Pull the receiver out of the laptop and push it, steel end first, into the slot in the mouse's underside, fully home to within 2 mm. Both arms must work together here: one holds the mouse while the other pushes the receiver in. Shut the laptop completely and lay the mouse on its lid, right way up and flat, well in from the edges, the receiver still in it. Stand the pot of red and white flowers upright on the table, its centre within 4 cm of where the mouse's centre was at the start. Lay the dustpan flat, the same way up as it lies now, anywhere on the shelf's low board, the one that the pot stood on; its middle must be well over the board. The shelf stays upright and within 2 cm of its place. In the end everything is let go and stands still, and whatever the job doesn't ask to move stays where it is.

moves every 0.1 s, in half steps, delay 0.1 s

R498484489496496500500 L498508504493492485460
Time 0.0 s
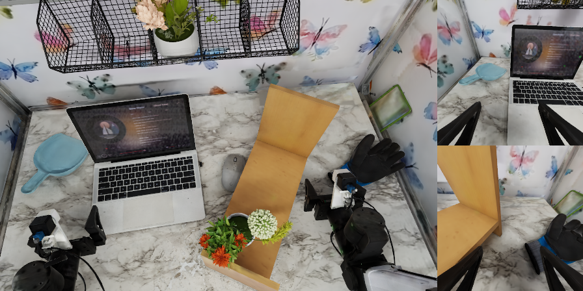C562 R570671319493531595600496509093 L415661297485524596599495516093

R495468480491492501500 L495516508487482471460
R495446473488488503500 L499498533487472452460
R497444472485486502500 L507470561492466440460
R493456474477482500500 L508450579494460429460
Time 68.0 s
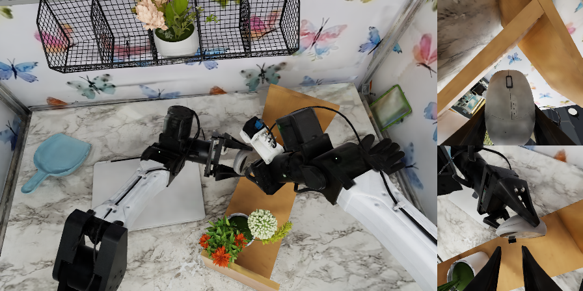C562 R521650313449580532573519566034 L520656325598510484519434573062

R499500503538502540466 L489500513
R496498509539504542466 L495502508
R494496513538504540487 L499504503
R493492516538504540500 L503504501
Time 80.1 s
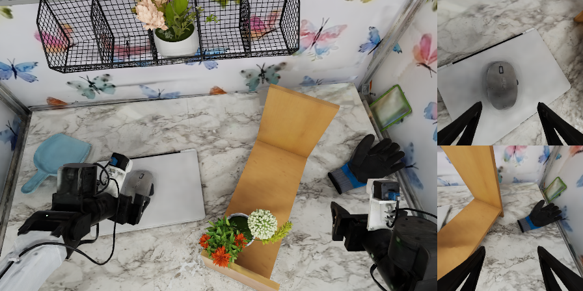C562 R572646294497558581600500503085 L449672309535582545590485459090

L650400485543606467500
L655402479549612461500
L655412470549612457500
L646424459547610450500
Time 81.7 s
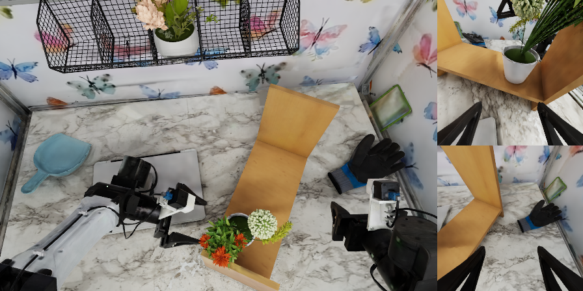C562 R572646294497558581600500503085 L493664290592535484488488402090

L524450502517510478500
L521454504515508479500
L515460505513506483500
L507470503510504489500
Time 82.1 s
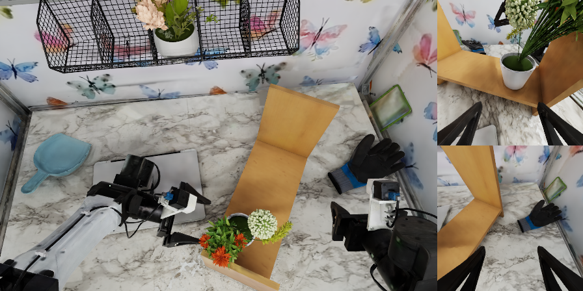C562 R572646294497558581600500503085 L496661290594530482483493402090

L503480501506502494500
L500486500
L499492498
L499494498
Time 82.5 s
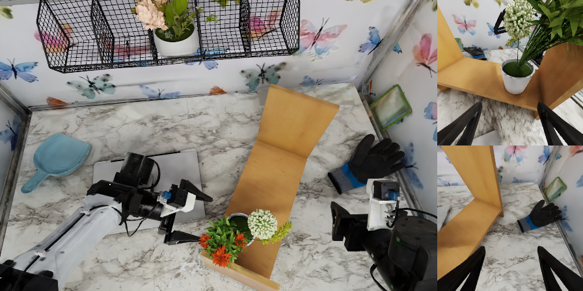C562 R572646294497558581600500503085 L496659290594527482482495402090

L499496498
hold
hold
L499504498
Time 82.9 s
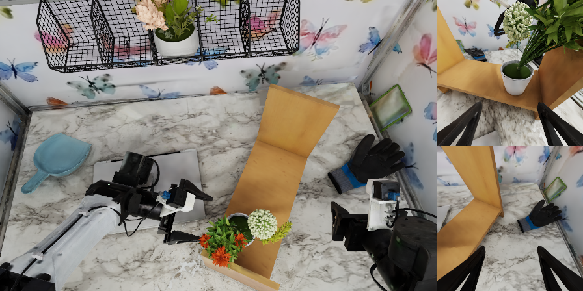C562 R572646294497558581600500503085 L496657290595527482482497402090

L499504498
L500504500
L500504500
L500504500
L500504500
L500504500
L500504500
L498504501
L512504493498504501496
L525504487497510499500
L544506483499516498500
L553508484499520498500
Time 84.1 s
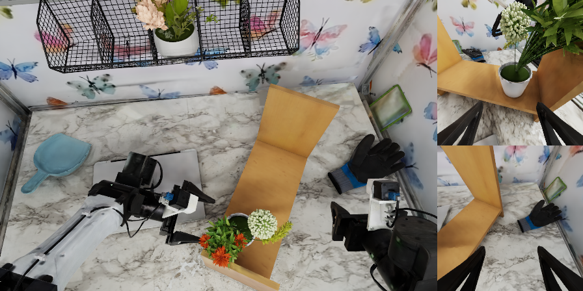C562 R572646294497558581600500503085 L500656288594527478478497402087

L555518486498518497500
L549524484495516499500
L544524483493514497500
L542520489495512499500
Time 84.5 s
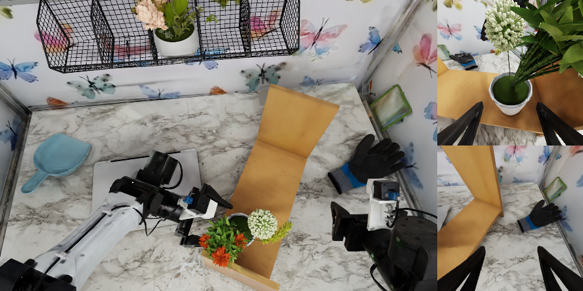C562 R572646294497558581600500503085 L508657285591527470469498405087

L534518491495510499500
L530518491493508497500
L518518499493504497500
L508518502492502498500
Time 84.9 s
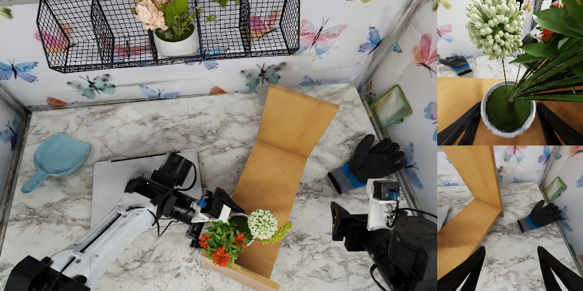C562 R572646294497558581600500503085 L513657282590527465464499407087

L503518505495500499500
L501518506495500499500
L501516506495500499500
L501516506495500499500
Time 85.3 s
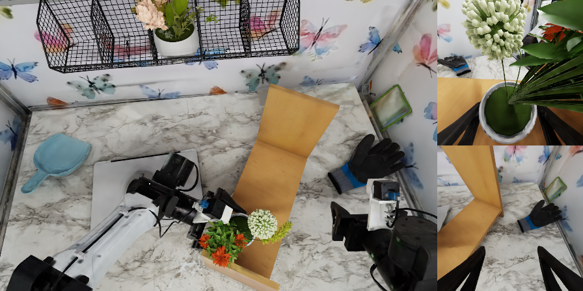C562 R572646294497558581600500503085 L513657282590527465464498407087

L502514503
L502506503
hold
hold
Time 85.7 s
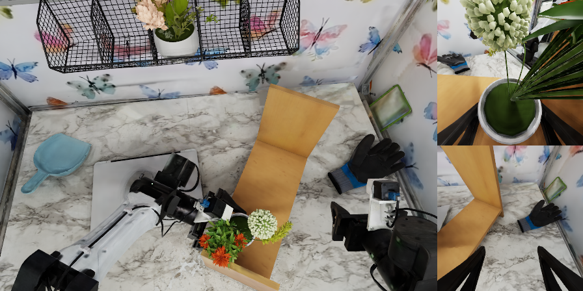C562 R572646294497558581600500503085 L514659283590526464464496407087

hold
hold
hold
hold
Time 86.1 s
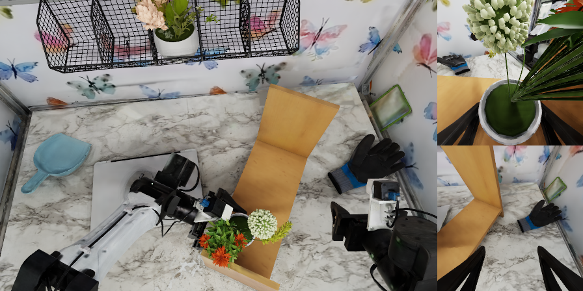C562 R572646294497558581600500503085 L514659283590526464464496407087

L498500501500500500468
L498500501500500500468
L500500500500500500482
L499500498500500500485
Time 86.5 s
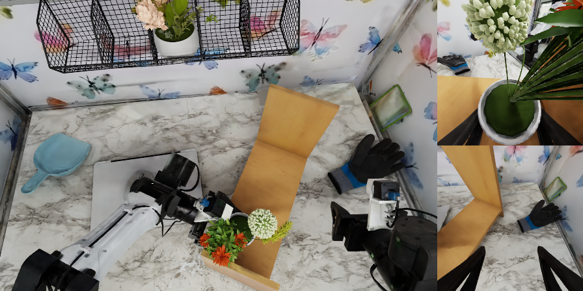C562 R572646294497558581600500503085 L514659283590525464464496407070

L499500498500500500485
L499500498500500500485
L499478498
L496456500
L498434515505496497490
L500420528510494497490
L489424548511482496490
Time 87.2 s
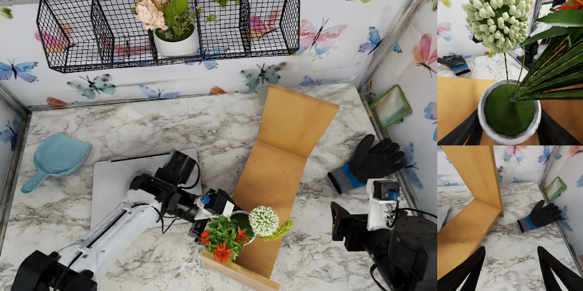C562 R572646294497558581600500503085 L514656284590526464464495407070

L480426568511470496490
L465446589511456498490
L458466600507448500490
L459480611505444501490
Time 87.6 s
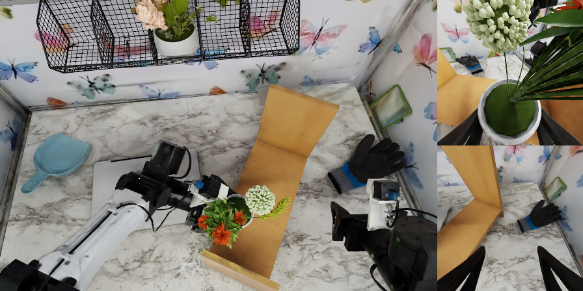C562 R572646294497558581600500503085 L511651293594526476477495403070

L462480619507440500490
L469478626511436498490
L474478630515432498490
L487490634515430498490
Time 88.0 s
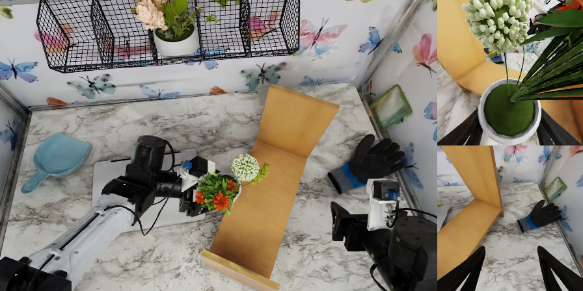C562 R572646294497558581600500503085 L506654308596528501504491400070

L496508636514430496490
L505532625512434497490
L512542617511438496490
L520538591516452495490
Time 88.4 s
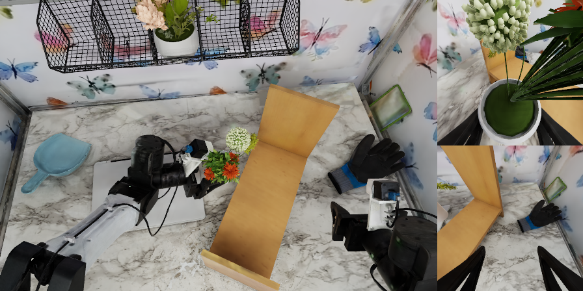C562 R572646294497558581600500503085 L505662325591531528533491406070

L523526573522462494490
L517518555524474493490
L511516545525480492490
L507508535524486493490
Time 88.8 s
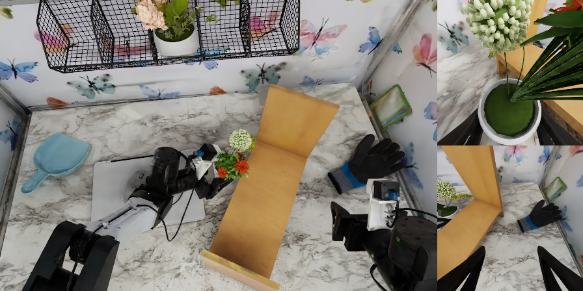C562 R572646294497558581600500503085 L508677331585534539545489411070

L506508529522488494490
L503514521515490498490
L501522518509490499490
L498520515505490501490
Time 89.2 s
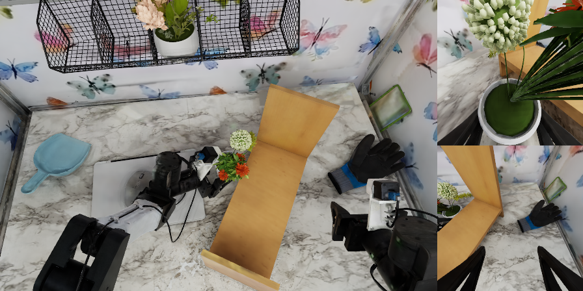C562 R572646294497558581600500503085 L509678333586527543546495411070

L496520512501490502490
L496520509499490503490
L496518509499490503490
L496518509499490503490
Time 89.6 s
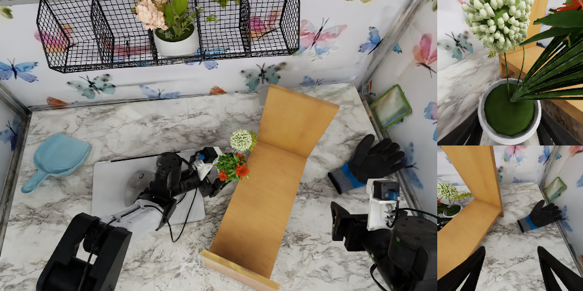C562 R572646294497558581600500503085 L509678333586526543546496411070

L495518510499490503490
L495518508498490504490
L494518506498492504490
L493518504498492504490
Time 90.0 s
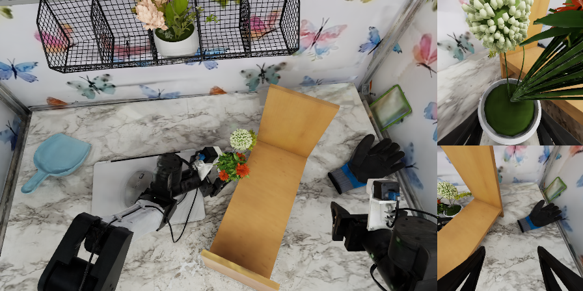C562 R572646294497558581600500503085 L509678334586525545547497412070

L494518501498496504490
L494518501498496504490
L493518500495496503490
L493516500495498503490
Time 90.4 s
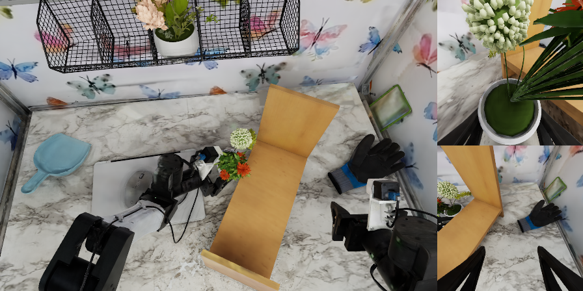C562 R572646294497558581600500503085 L510678335585525546548497412070

L497486507506498499521
L502456511516500495521
L502456511516500495516
L507440508519506493500
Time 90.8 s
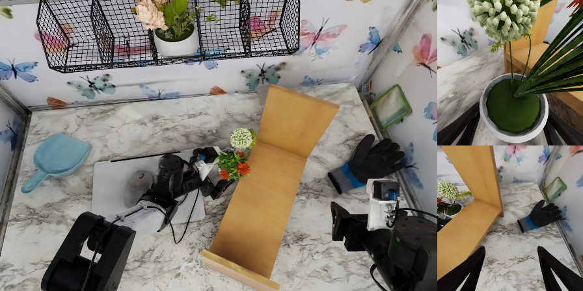C562 R572646294497558581600500503085 L508681336583527549552497414090

L494420494517508497500
L482404483513510502500
L456406466502506511500
L432402457496504516500
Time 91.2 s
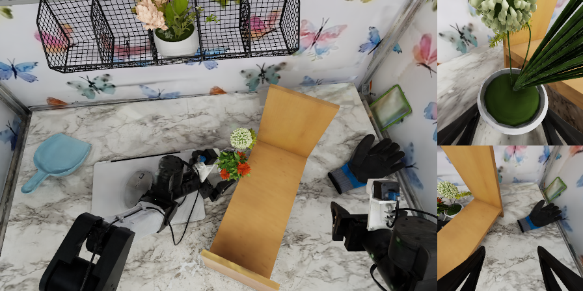C562 R572646294497558581600500503085 L507682333582532548551496414090

L413400452490496522500
L403406448482488527500
L406402445480480533500
L407396446481474537500
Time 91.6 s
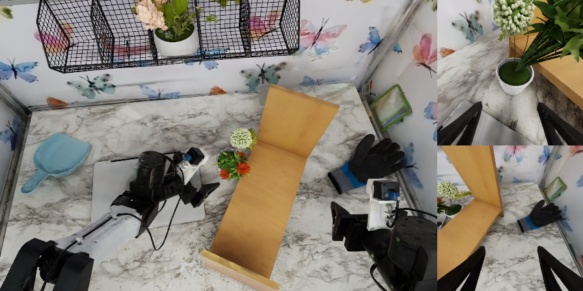C562 R572646294497558581600500503085 L494675327573549548558495418090

L391410466487468541464
L370430485492464545464
L340458513497460546480
L320470531504458549500
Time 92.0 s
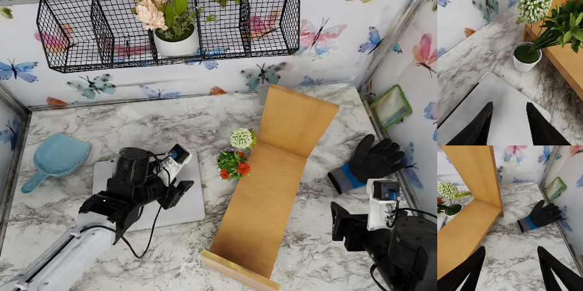C562 R572646294497558581600500503085 L477669322550569552571501430055

L313466538509460550500
L316456543514462550500
L322450537514466550500
L325454531511466549500
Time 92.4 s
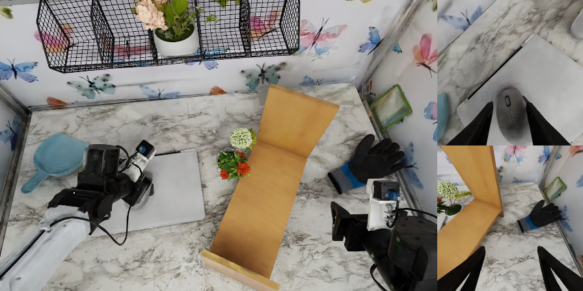C562 R572646294497558581600500503085 L442673326511582556583523449055

L328464513504468549500
L329470503497470549500
L331470487494470548500
L333466482491472547500
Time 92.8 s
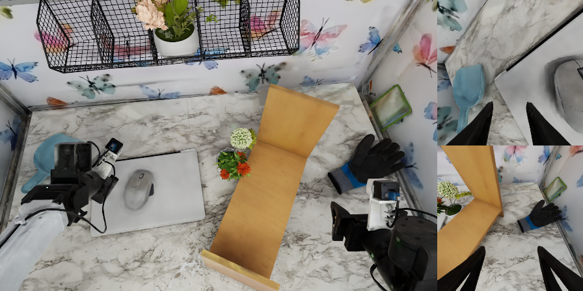C562 R572646294497558581600500503085 L418675325484585551583540460054

L338466476490472546500
L342466478491472543500
L363466482494476536500
L382466487498480532500
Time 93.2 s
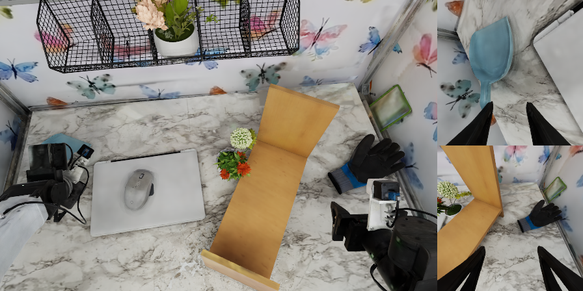C562 R572646294497558581600500503085 L393678318457583535577554467054

L417462498502486522500
L442458509508492516500
L467454520512496509500
L481454523516500504500
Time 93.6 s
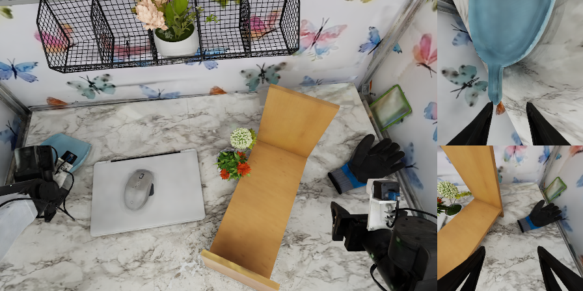C562 R572646294497558581600500503085 L380680313444580524573561467055

L488454526518500503500
L489456525519500500500
L489456525519500500500
L490456527519500500500
